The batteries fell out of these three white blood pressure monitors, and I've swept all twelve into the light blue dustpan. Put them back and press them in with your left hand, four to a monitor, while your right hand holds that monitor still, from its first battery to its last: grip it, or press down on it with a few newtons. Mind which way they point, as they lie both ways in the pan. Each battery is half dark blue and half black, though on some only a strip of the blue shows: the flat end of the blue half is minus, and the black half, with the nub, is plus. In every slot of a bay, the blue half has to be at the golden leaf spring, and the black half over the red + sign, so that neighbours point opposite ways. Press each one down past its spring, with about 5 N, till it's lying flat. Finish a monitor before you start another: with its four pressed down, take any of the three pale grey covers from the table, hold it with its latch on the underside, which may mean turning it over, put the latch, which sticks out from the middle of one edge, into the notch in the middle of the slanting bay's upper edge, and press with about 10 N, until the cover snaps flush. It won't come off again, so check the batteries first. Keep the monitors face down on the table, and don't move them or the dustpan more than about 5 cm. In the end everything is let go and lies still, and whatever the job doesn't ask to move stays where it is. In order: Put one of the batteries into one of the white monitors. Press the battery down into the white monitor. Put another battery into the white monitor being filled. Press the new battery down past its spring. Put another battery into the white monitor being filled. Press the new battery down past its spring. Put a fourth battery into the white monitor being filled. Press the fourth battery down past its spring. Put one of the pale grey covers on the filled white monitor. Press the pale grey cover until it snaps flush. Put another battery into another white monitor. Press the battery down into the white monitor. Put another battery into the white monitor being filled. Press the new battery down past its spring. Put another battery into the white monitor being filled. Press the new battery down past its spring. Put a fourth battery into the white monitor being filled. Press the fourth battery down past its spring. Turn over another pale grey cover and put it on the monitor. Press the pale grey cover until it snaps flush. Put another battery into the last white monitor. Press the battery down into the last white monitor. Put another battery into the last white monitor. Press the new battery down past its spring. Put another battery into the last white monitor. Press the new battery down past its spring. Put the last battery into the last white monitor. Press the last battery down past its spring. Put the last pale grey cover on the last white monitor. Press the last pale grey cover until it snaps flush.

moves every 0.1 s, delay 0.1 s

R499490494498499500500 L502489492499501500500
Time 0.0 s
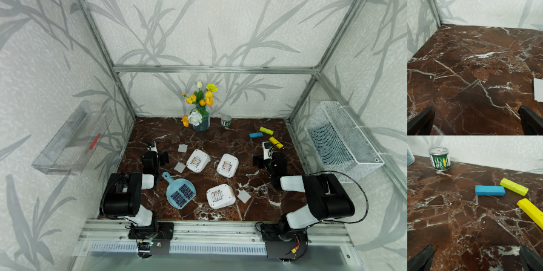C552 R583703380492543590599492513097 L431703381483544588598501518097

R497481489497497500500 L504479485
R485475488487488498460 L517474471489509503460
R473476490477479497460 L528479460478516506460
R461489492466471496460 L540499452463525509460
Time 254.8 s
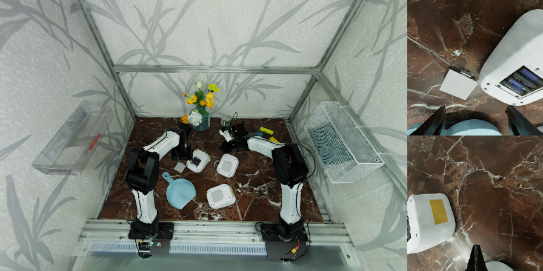C552 R525710391442576529577539550000 L471707369504600502600496496070

R477451521518495512500 L485520498495544505500
R477451520518495512500 L491519500498531502500
R477450520518495512500 L496510501500518501500
R477451520518495512500 L498505501500510500500
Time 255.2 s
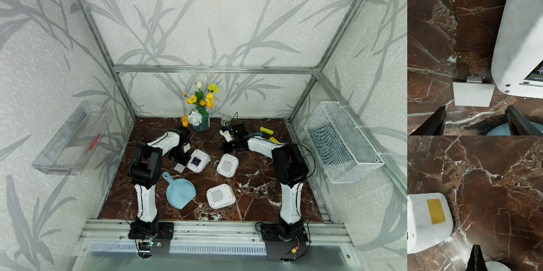C552 R525710392442576530577539550000 L466715368498600495590499457070

R479452519517495511500 L499499502501506500500
R482455518516496510500 L499497501501504499500
R485459516514497508500 L499496500
R489468512511498506500 L499496500
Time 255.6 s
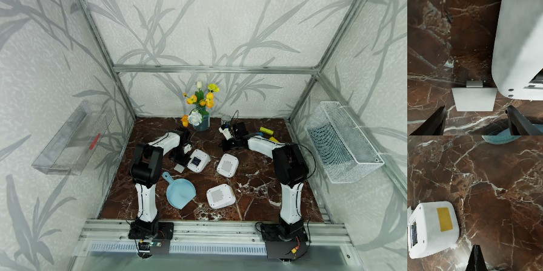C552 R522705394437570534574540554000 L466717368498600495588500452070

R493480508508498504500 L499496499
R497494503503499501500 L500496499
R500503501 L500496499
R501505500 L501496499
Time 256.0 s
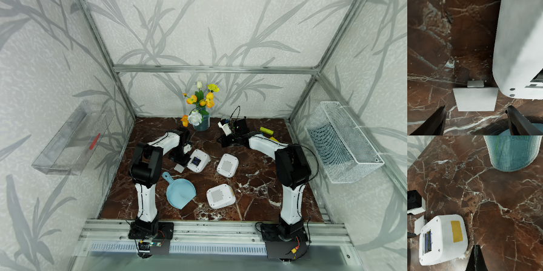C552 R520697397433564538571539559000 L466717368498600495587500451070

R501505500 L501496500
R501506499 L501496500
R501506499 L501496501
R501506499 L501497501
R502506499 L500497501
R502506499
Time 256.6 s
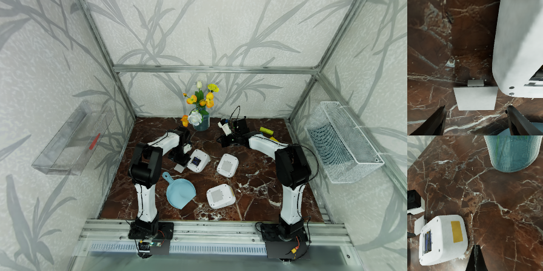C552 R520697397433564538570538560000 L466716368498600495587500451070

R501505499
R501505500
R501504500
R501504500
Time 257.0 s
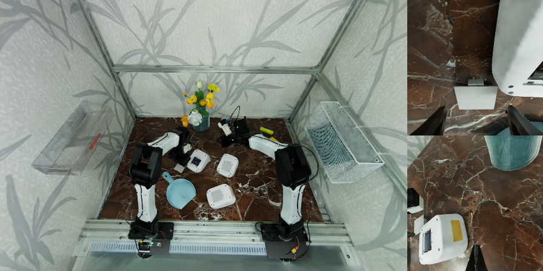C552 R520697397433564538571538559000 L466716368498600496587500451070

R501504500
R500503500
R500503500
hold
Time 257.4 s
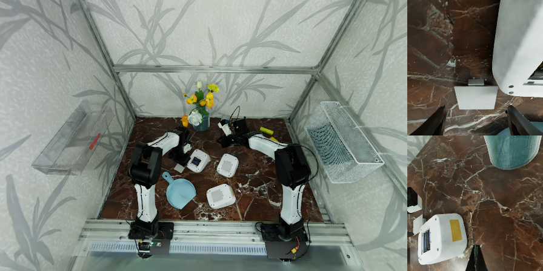C552 R520698397434565538571538559000 L466716368498600496587500451070

hold
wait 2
L501508500500499500500
L501515500500498499500
L501519500
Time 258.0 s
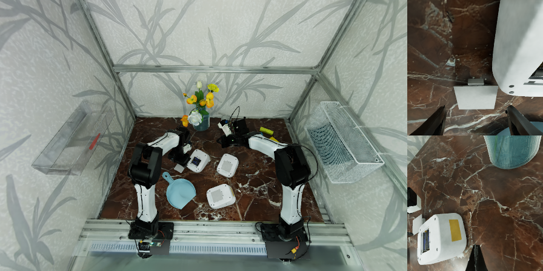C552 R520698397434565538571538559000 L465716368498600495587500451070

L502519502
L503515503
L503512502
L502510501
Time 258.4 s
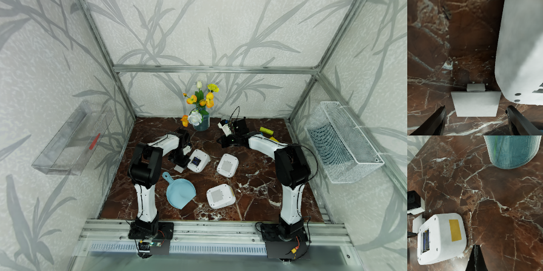C552 R520698397434565538571538559000 L465719368498600497587500451070

L502510500
L502509499
L502510499497499500500
L502509499497499500500
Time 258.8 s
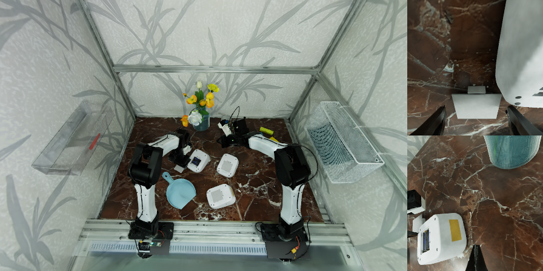C552 R520698397434565538571538559000 L465719368499600497587500452070

L501507499
L501502501
L502498502
L502498502
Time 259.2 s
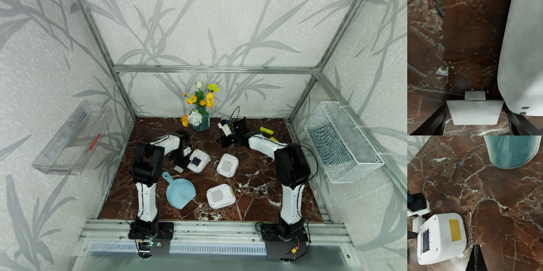C552 R520698397434565538571538559000 L465722367498600494588499452070

L502498502
L502498502
L502498502
L501498502
L501498502
L501499502
L501499502
L501499502
L501500502
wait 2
L501500501501500499477
L501500501501500499477
L500500501501500500488
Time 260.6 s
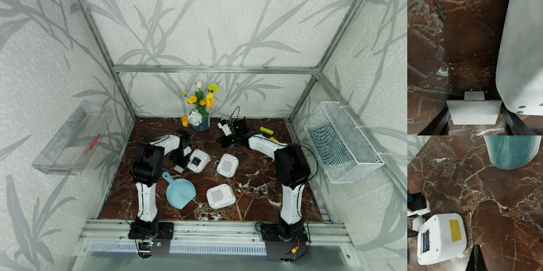C552 R520698397434565538571538559000 L466722368499600495588498453057

L499500500500500500494
L499500500500500500494
L499500500500500500494
L499489500500500500504
L499478500
L500460499
L500444497
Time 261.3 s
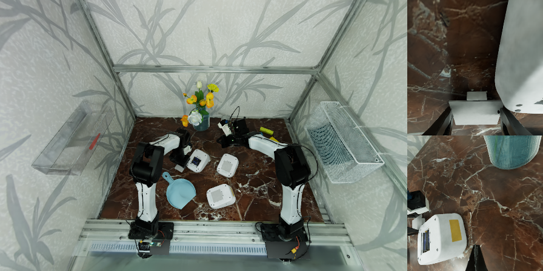C552 R520698397434565538571538559000 L466720369499600495588498453053

L517441498507502497500
L533444496512504494500
L539468490511504493500
L538487491509504493500
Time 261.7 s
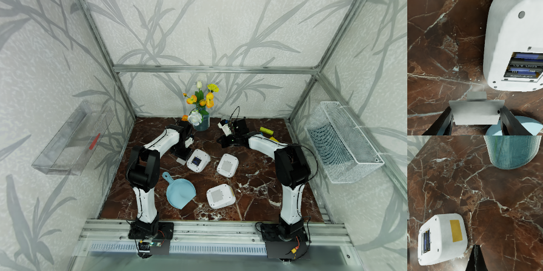C552 R520698397434565538571538559000 L472704372504600506587500450053

L528501495507501495500
L520505497506500496500
L516501500506500496500
L513501500505500497500
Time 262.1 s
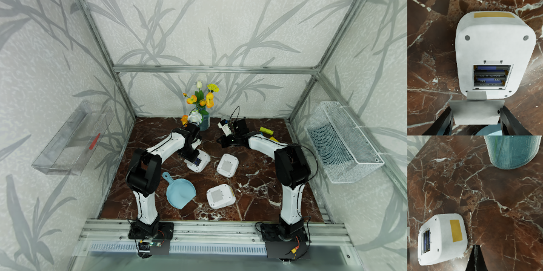C552 R520698397434565538571538559000 L482704371509599513585499447053

L510501499504500498500
L507502498503500499500
L505504497
L504504496
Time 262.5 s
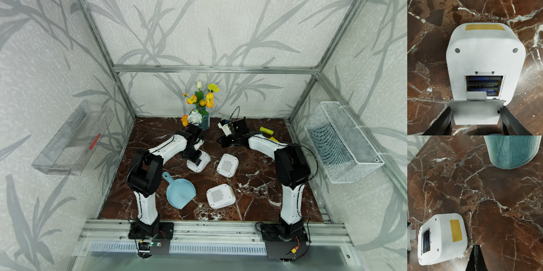C552 R520698397434565538571538559000 L485705372512598516585499447053

L504505496501500500500
L503507495
L502506495
L500505495
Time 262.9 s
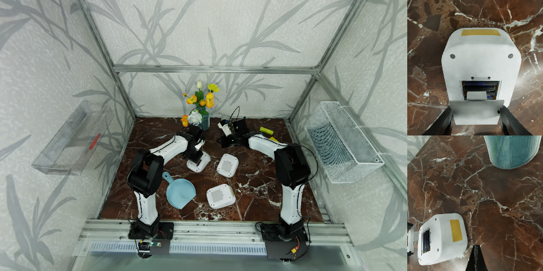C552 R520698397434565538571538559000 L487706372513597518585499447053

L499504494
L498504494
L498504493
L498504493
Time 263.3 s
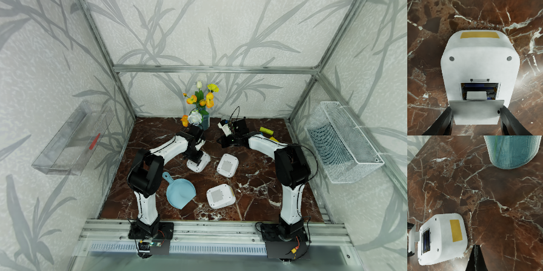C552 R520698397434565538571538559000 L488707372514597519585499447053

L498504494
L498502496
L498500498
L499499499
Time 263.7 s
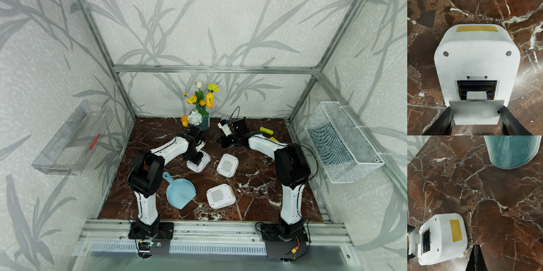C552 R520698397434565538571538559000 L488708371513598517585498447053

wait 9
L502501503
L505505506499500499500
L506506506
L506507507
L506508507
L506509507
L506509508
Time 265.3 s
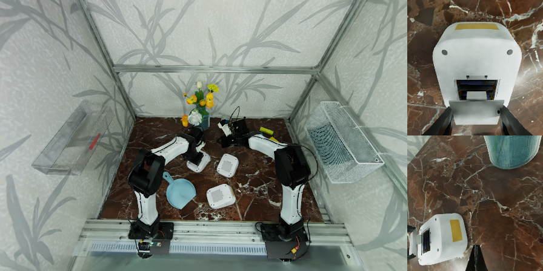C552 R520698397434565538571538559000 L488709370512598517585498447053

L507509509
L507510509
L507511509
L507509509
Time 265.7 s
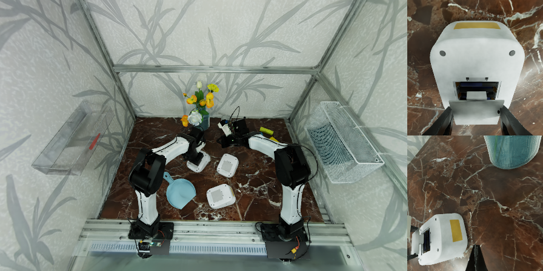C552 R520698397434565538571538559000 L488710371512598516585498447053

L507508508
L506507507
L506507507
L505507507
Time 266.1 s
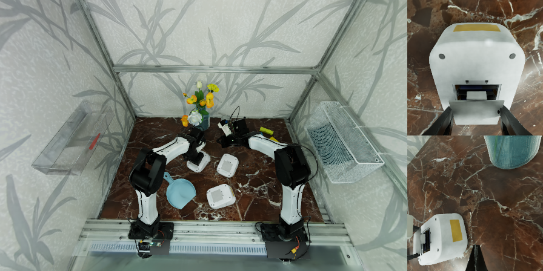C552 R520698397434565538571538559000 L488710371512598516585498447053

L505505506
L503503504
hold
hold
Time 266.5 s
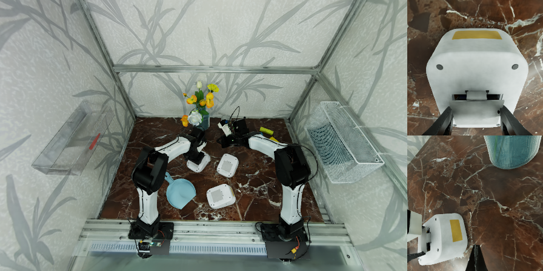C552 R520698397434565538571538559000 L489712373513598517585498447053

hold
hold
L500499500500500500519
L500499500500500500519
L500499500500500500512
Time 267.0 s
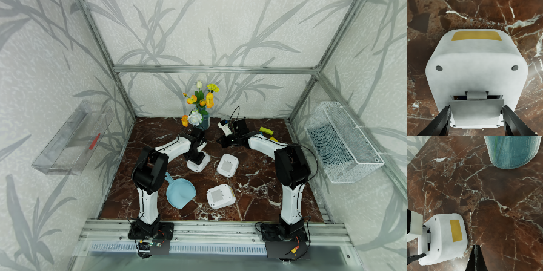C552 R520698397434565538571538559000 L489712373513598517585498447065

hold
hold
hold
L495493492
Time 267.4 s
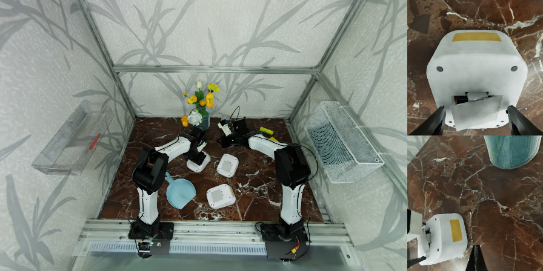C552 R520698397434565538571538559000 L489712373513598517585498447071

L490486485
L490480484
L490475484
L494480489
L495487491
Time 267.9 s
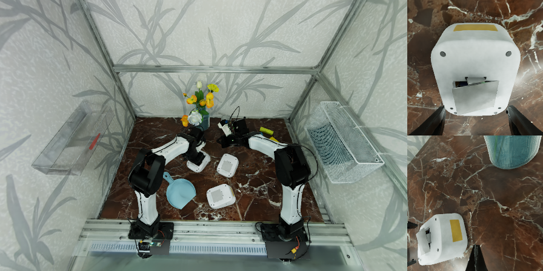C552 R520698397434565538571538559000 L488708370513598517585498447071

L496492493500501500460
L497493495500501500460
L497493496501501500470
L498493496501501500490
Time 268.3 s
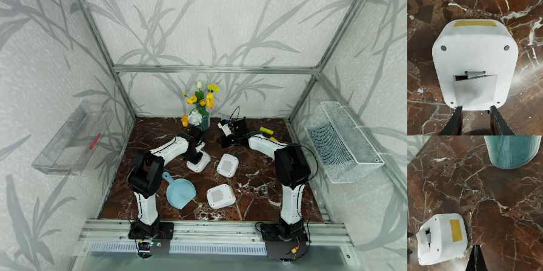C552 R520698397434565538571538559000 L487707369512598516585498447030

L498493497501501500495
L498495497
L498499497
L499502498
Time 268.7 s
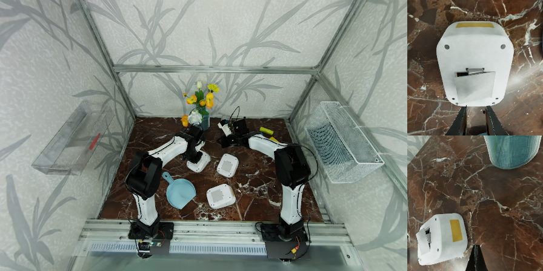C552 R520698397434565538571538559000 L487705369513598517585498447023

L500509500
L502515503
L504519506
L506522509
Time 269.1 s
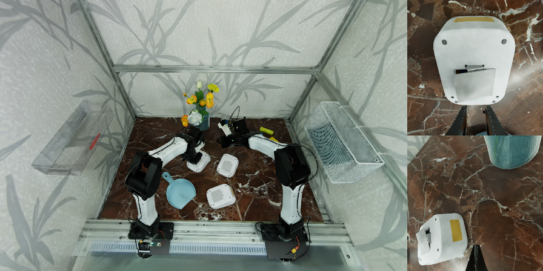C552 R520698397434565538571538559000 L487706368512598516584498446023

L506524510
L505527509
L505526509
L506526509
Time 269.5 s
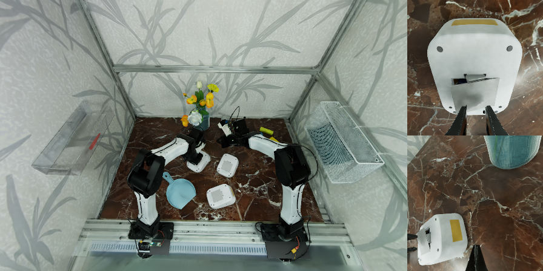C552 R520698397434565538571538559000 L488710370513598516584498446023

L505521508
L503517506
L503514505
L503514504
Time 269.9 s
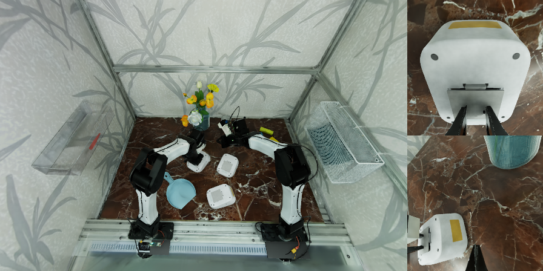C552 R520698397434565538571538559000 L488713371513598517584498446023

L503513504
L502513504
L502511503
L502510502
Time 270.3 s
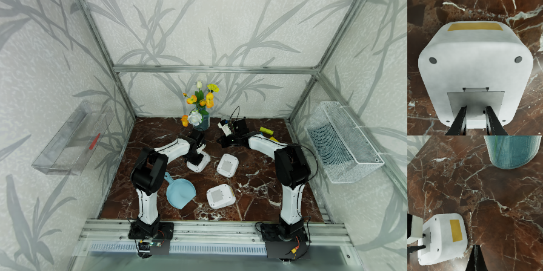C552 R520698397434565538571538559000 L488714371513598517584498446023

L502509502
L502509502
L502509502
L502509502
L502509502
L502509502
L502509502
L502509502
L502509502
L500495499
L498482497
R500499500500500500540 L495469492499499500540
R500499500500500500540 L493459488500499500540
R500500500500500500540 L493452487501499499538
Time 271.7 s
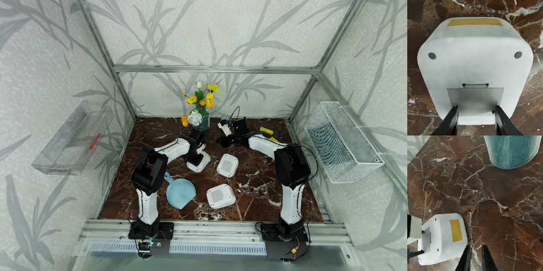C552 R520698397434565538571538559027 L488713370512598515584498446052

R500500500500500500540 L494450489502500499518
R500500500500500500533 L495460492502500499509
R500500500500500500514 L495468491
L494473489
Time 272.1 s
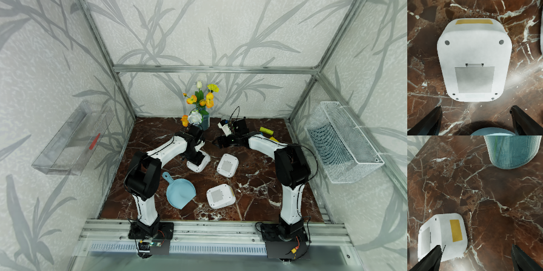C552 R520698397434565538571538559079 L486703368512598516584498446079

L494472491
L496471493
L497471494503499498500
L497472494503499498500
